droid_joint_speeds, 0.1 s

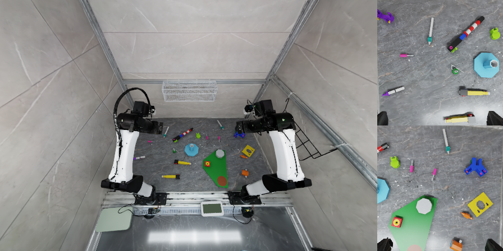R joints 8 87 120 -91 1 1, 305 -270 380, 53 5 -85, 11 -99 1, 95. L joints -7 86 120 -92 -1 0, 304 267 377, 52 -7 -85, -12 -99 1, 95. Camera -122 65 910, 65 -1 -76, -1 -100 0

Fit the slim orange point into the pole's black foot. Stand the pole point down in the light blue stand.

[-0.03, -0.08, -0.32, 0.08, 0.04, 0.36, 0.43, -0.13, 0.06, -0.45, 0.46, 0.05, 0.14, 0.43]
